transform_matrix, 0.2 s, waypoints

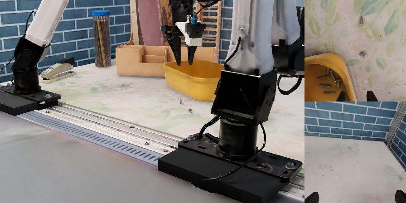R 367 -331 123, 98 -11 -19, -8 -99 15, 94. L 250 -25 112, -5 -11 -99, -77 63 -3, 23. Camera -539 -562 296, 74 60 -30, 63 -78 0
right matrix: 0.198 -0.079 0.977 0.367 0.132 -0.986 -0.106 -0.331 0.971 0.150 -0.185 0.123; gripper: 0.094
left matrix: -0.633 -0.772 -0.050 0.250 -0.765 0.634 -0.114 -0.025 0.120 -0.034 -0.992 0.112; gripper: 0.023

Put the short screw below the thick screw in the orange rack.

right matrix: 0.198 -0.080 0.977 0.367 0.132 -0.985 -0.107 -0.331 0.971 0.150 -0.184 0.123
left matrix: -0.688 -0.717 -0.114 0.216 -0.707 0.697 -0.119 -0.054 0.165 -0.001 -0.986 0.081; gripper: 0.025
